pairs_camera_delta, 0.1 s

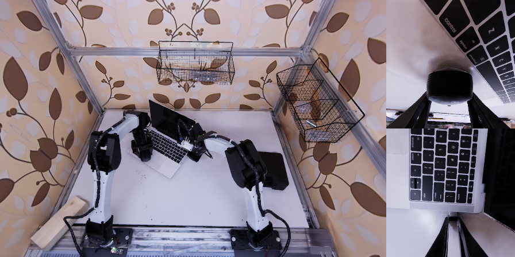R -8 148 1002, -33 43 84, 48 -69 54, 13. L -257 138 998, 6 79 61, 96 -21 18, 57. Camera 888, -1 -63 -77

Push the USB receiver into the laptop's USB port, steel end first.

R: position x=-4 y=+1 z=+1 rotation rx=+1.3 ry=-0.6 rz=+3.6 grip=-13 | L: position x=+0 y=+6 z=+10 rotation rx=+0.2 ry=-0.2 rz=+0.6 grip=-40
